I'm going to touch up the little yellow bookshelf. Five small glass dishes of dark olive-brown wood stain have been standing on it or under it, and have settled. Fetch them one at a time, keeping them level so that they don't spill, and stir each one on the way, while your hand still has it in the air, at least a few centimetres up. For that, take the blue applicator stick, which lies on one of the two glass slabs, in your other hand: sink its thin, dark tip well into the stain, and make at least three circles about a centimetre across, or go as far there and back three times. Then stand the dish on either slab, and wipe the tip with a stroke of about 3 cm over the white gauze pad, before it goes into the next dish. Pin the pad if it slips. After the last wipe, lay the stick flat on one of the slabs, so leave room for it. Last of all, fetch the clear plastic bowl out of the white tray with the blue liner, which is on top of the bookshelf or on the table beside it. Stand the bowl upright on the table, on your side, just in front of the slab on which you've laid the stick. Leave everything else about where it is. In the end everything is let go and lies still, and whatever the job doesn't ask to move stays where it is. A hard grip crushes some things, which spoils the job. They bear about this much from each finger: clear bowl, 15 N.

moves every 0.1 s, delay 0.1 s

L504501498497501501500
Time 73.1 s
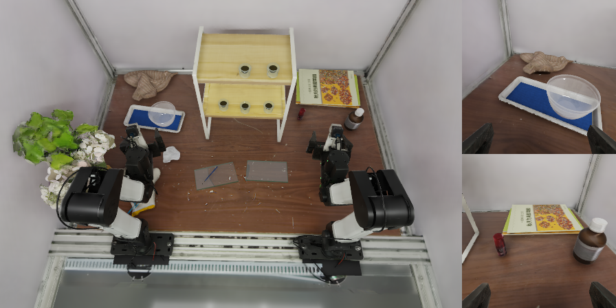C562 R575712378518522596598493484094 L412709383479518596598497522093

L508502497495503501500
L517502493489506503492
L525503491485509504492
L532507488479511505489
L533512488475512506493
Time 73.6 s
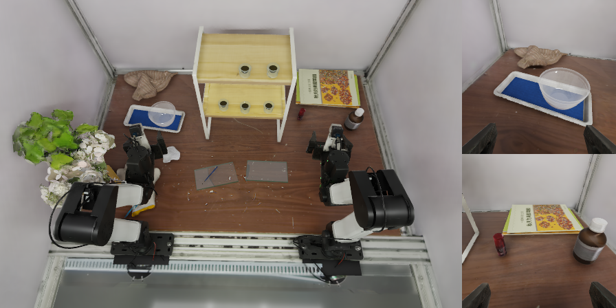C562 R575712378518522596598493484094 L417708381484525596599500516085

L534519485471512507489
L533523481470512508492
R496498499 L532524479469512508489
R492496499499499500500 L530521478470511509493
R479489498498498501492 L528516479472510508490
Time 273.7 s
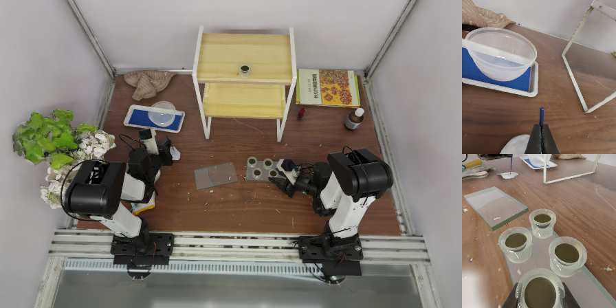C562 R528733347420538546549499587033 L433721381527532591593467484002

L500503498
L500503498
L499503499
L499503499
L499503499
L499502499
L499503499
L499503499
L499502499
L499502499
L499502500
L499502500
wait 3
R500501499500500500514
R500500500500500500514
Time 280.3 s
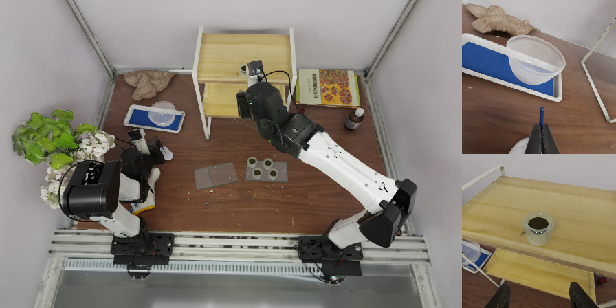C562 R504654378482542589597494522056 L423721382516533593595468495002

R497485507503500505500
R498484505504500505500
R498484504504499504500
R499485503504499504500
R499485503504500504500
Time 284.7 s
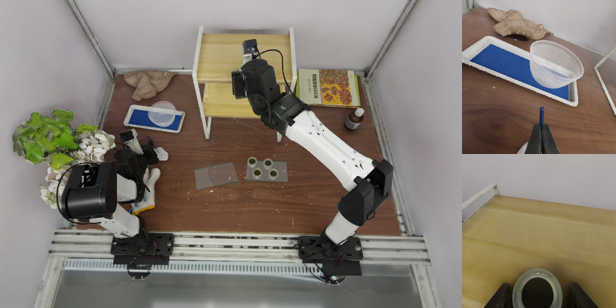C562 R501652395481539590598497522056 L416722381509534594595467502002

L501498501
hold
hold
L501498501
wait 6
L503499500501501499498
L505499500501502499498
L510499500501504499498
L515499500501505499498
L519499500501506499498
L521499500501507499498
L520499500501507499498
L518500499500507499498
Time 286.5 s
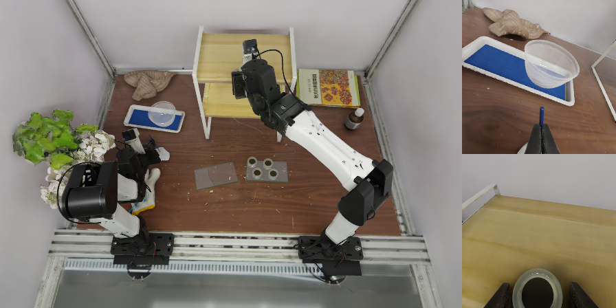C562 R501652395481539590598497522056 L418721382511534593595468500002

L518500499500506499498
L519500499500507499498
L517500499500506499498
L515500499500505499498
L515500499500505499498
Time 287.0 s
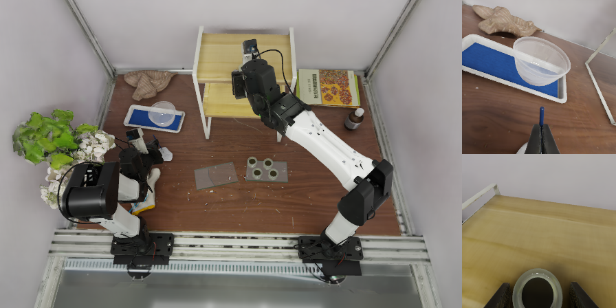C562 R501652395481539590598497522056 L421721382514534593595468497002

L513500499500505499498
L511500499500504499498
L509500499500504499498
L509499499501504499498
L509499499501504499498
L509499499501504499498
L509499499501503499498
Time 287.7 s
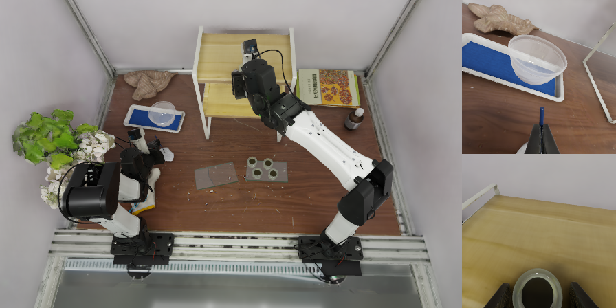C562 R501652395481539590598497522056 L423721382516534593595468496002

L508499499501503499498
L505500499
hold
hold
hold
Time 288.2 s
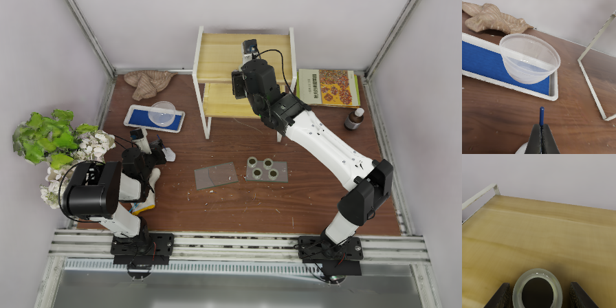C562 R501652395481539590598497522056 L425721382519533592594468492002

hold
hold
hold
hold
hold
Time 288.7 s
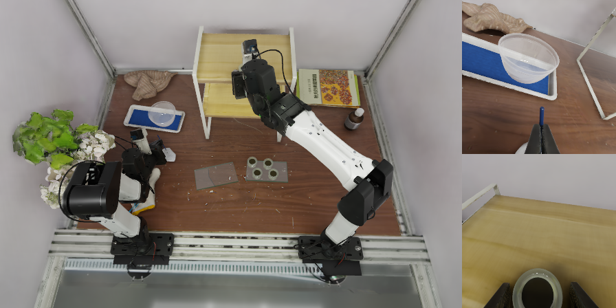C562 R501652395481539590598497522056 L425721381519533592594468492002

L497500500
L495500501499498500498
L492500501499497500498
L489500501499496500498
L486500501499495500498
L484500501500495500498
L485500501500495500498
L486500501500496501498
L488500500500496501498
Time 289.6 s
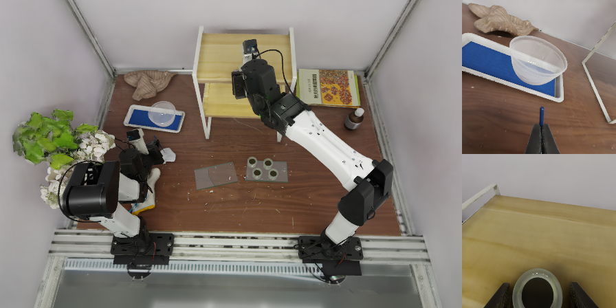C562 R501652395481539590598497522056 L422721382516533593594467496002

L489500500500496501498
L490500500500497501498
L490499501500497501498
L491499501
L494499501
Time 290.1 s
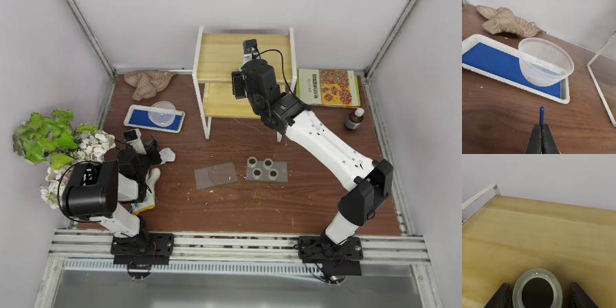C562 R501652395481539590598497522056 L419721381513533593594467498002

L496499501
L496499501
L496499501
L497499501
L498498501
L499498501
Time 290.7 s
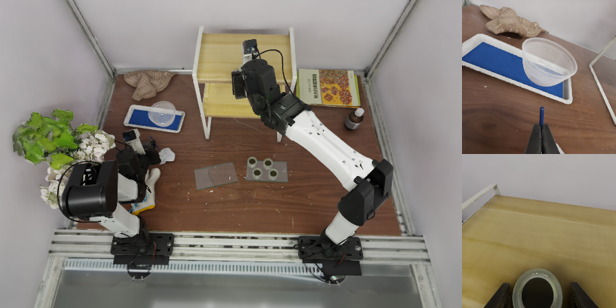C562 R501652395481539590598497522056 L418722381513534593594467499002

L499498501
L499498501
L499498501
L500498501
L500498501
L500498501
L500498501
L500498501
L500498501
L500498501
L500498501
L500498501
L500498501
L500498501
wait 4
R500500500500500500470
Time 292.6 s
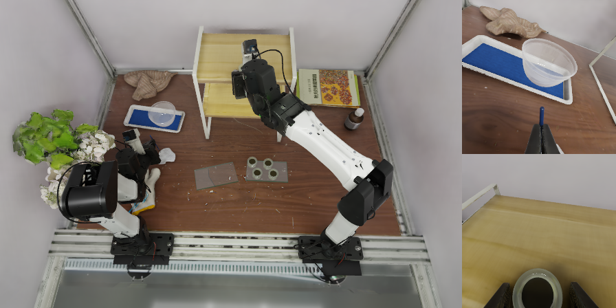C562 R501652395481539590598497522056 L418721382512534593595467499002

R500500500500500500470
R500500500500500500484
R500500500500500500493
R500500500500500500493
R500500500500500500493
hold
L500499501
L500494502503500500498
L500490503504500500498
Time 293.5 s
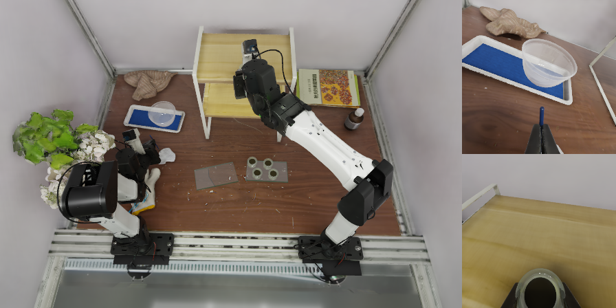C562 R501652395481539590598497522034 L418721382512533594595467499002

R500499500 L499480503506500500498
R500498499 L499470504507500500498
R500492498 L499465503505500500498
R501487497 L499470502
R502481489 L500486499497499499498
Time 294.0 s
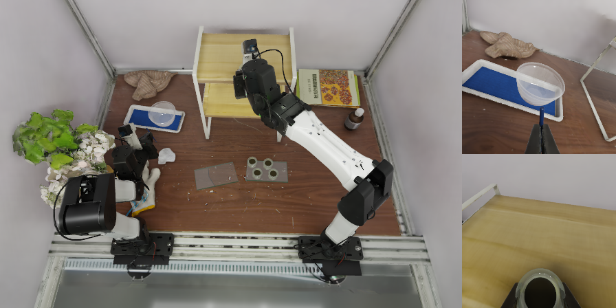C562 R501651395481539590598497522034 L418709383512523597595469496002

R504480482 L500502497493499499498
R508486469 L508512495493502499498
R511485457499500500490 L516509494495504499498
R511485462 L515504496498504499498
R516495463500498501490 L526498493500507499498
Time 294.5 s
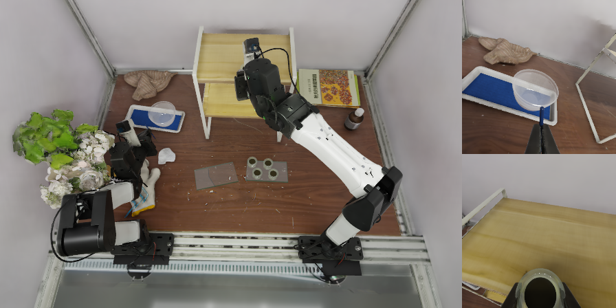C562 R502645387479539590597497524034 L419705383513524596595469494002

R518509467499497500490 L534496491501509499498
R516519465498495498490 L540495489501510500498
R512520467500491500490 L541497487501510500498
R511520470501487501490 L540500487500510500498
R511524472501485502490 L541502486500510500498
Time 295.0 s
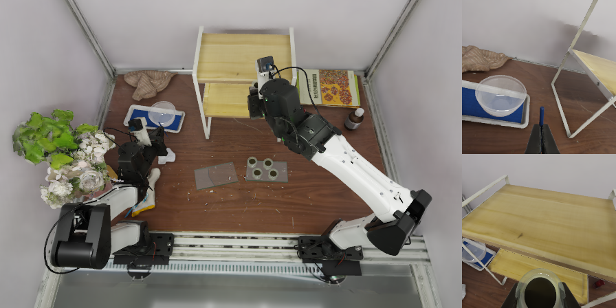C562 R509649374475540588596496529034 L434698381527517595593470479002

R505515481502488502490 L528505489499507500498
R504518488503488503490 L528503489500507500498
R503524492503487503490 L531501489500508500498
R507535492502486502490 L541497487502510500498
R503523493502488502490 L530497490502508500498
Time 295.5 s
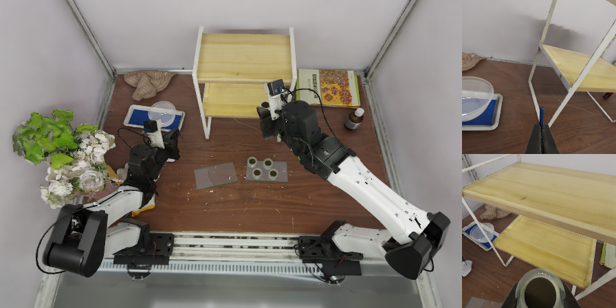C562 R515661367463541583591497542034 L448696377539515591590472466002

R500520493503487503490 L529494492503507500498
R499522494504485504490 L531489493504507500498
R504533493504484503490 L541485492506510500498
R501525494503487502490 L531486496505508500498
R499522493504486503490 L530487497505507501498
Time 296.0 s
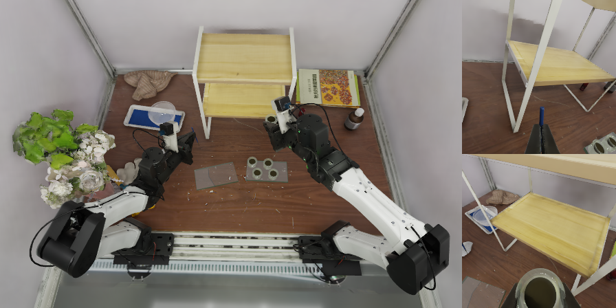C562 R520675365453543577585498552034 L462693372551512585584473453002

R499520493505485504490 L534488495505508501498
R504531493505484503490 L543486492506511501498
R501523493504486502490 L532489495505508501498
R498522492504485503490 L531488495506507501498
R499523492505484503490 L535487494506508500498
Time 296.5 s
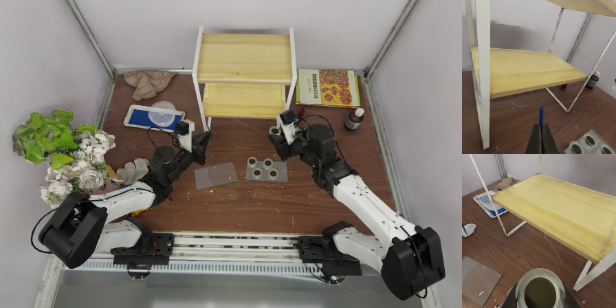C562 R524688363442542570577499564034 L476688370562508578578476441002

R503535492504483502490 L543486492506511500498
R500531492502486501490 L532489495505508500498
R498528492503485502490 L532488494505508500498
R499525492505484503490 L536488492506510501498
R504533492504484502490 L545486490506512501498
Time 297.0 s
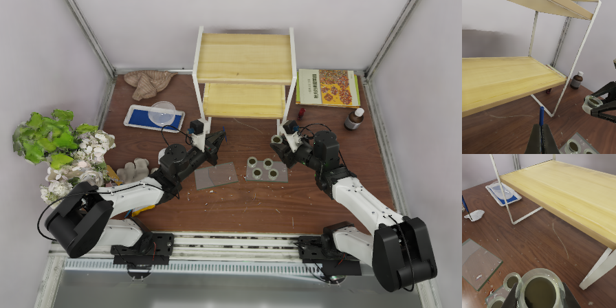C562 R528701362433540562568500573034 L490683367571504570570480431002

R501527491503487501490 L534490493505509501498
R497517490504487502490 L534491492505510501498
R496510491505488502490 L538491490505511501498
R499514492503490502490 L547489488506514501498
R499515491501492501490 L538492488505512500498
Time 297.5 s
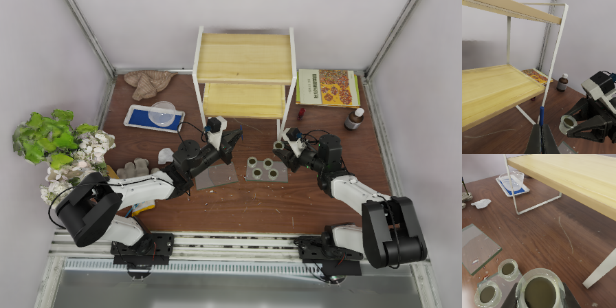C562 R531709362427539556560499580034 L502679365577501563563484424002

R498510490500494501490 L537494489505511501498
R497505491501495501490 L540496489505512501498
R497504492500496501490 L545495489505513501498
R498506492499497501490 L545502494504512501498
R498507492498497501490 L541509497503509501498
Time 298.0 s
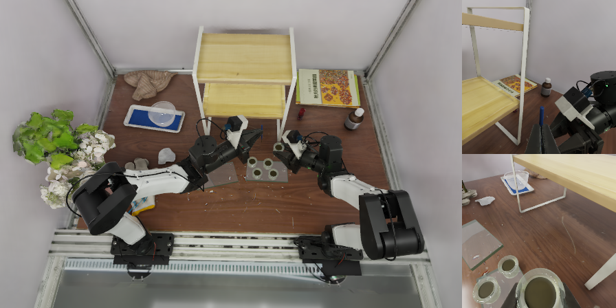C562 R531711361425538554557497582034 L517675363585497553552489416002

R499507494498498501490 L535513499502507501498
R499504497 L527517499501505501498
R499502499 L520515499502504500498
L517514499502503499498
L515513499502503499498
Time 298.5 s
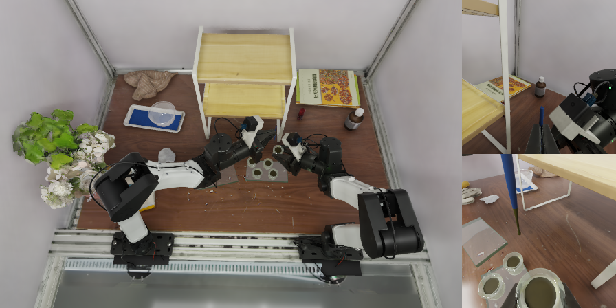C562 R530712359423538552555499583034 L527679364587498549549491413002

L513510497501503499498
L510508497501503499498
L509509496501503499498
L509512495501503499498
L508514495501503500498
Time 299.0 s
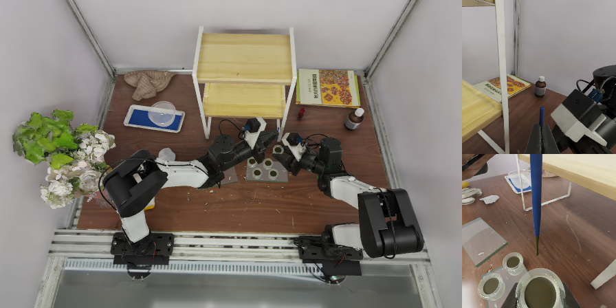C562 R530712359423538552555499583034 L528682365587497549548491413002

L508514495500503500498
L507511494500503500498
L506510494500503500498
L506510494500503501498
L506510493500503501498
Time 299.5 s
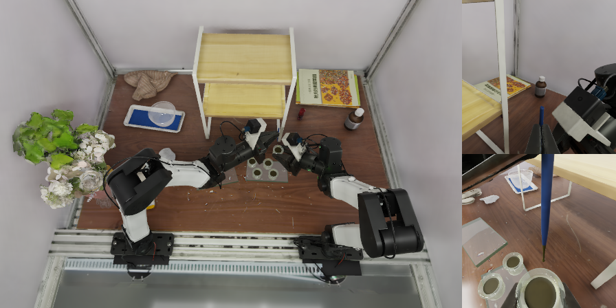C562 R530712359423538552555499583034 L529683366587496549548491413002

L506511494500503501498
L506511494500503501498
L505511494499503502498
L503507495
L501503497
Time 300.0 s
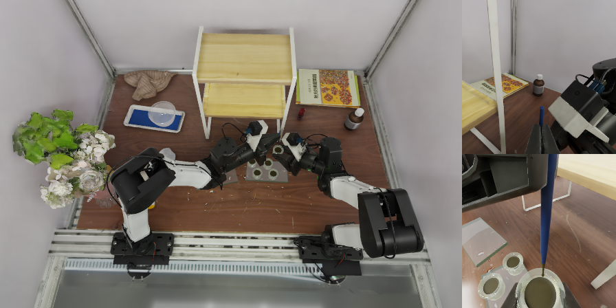C562 R530712359423538552555499583034 L530685364588497547547491412002

L500502499
L500502500
L500502500
L499502500
L499502500
L499502500
L500502500
L500502500
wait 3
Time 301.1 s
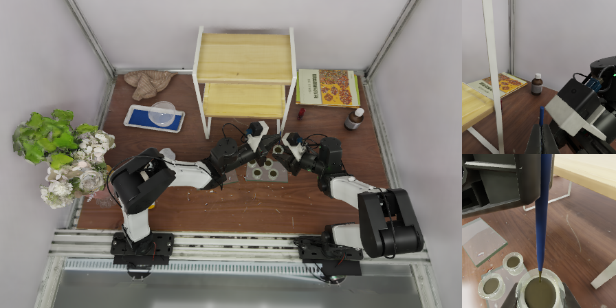C562 R530712359423538552555499583034 L531686364589497546546491411002

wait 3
L500502500
L500505500
L500510500
L500513501
L500513501
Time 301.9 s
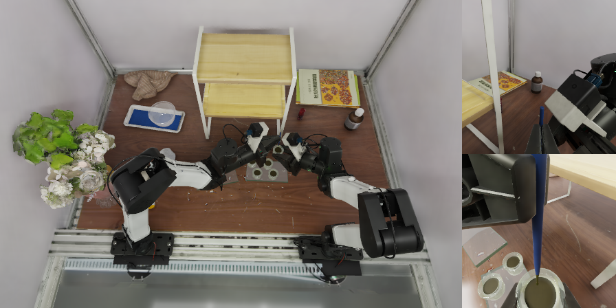C562 R530712360423538552556499583034 L531689364589499546546491412002

L500507501
L500503501502499497498
L500501501502499497498
L500504501502499497498
L500504501
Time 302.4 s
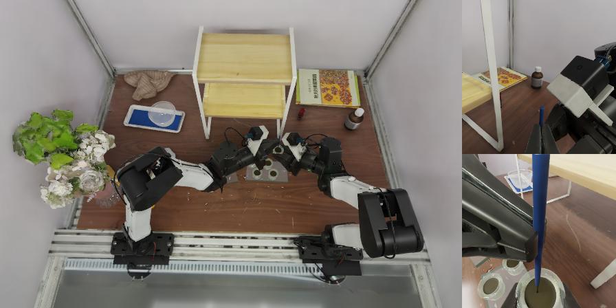C562 R530712360423538552556499583034 L531692364589499546546491411002

L500502501
L500501501
hold
L499499502
L499499502
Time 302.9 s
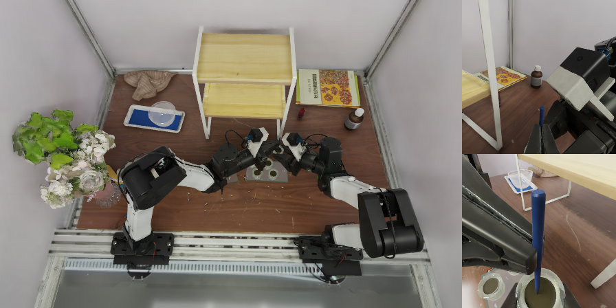C562 R530712360423538552556499583034 L531694363589499546545491411002

L499499502
L499499502
L499499502
L499500502
hold
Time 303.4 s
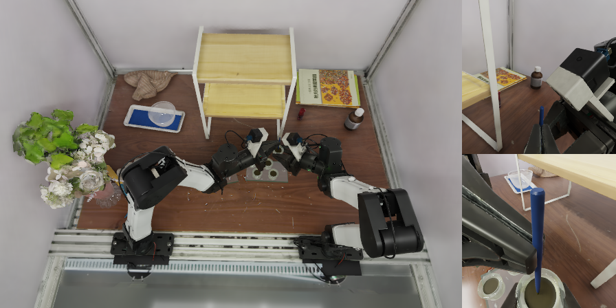C562 R530712360423538552556499583034 L531694363589497546545491411002

hold
hold
hold
hold
hold
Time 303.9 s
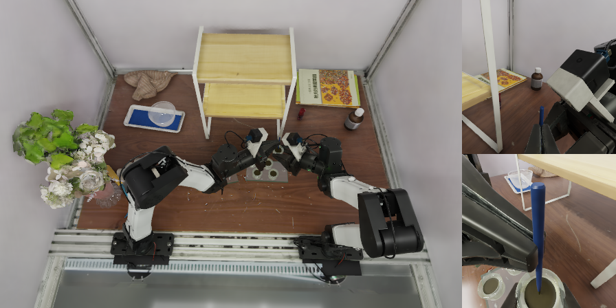C562 R530712360423538552556499583034 L531693363589497546546491411002

L500500501504500502498
L500500500507500505498
L500500500509500505498
L500500500509500506498
L500500500501500501498
L500500500492501496498
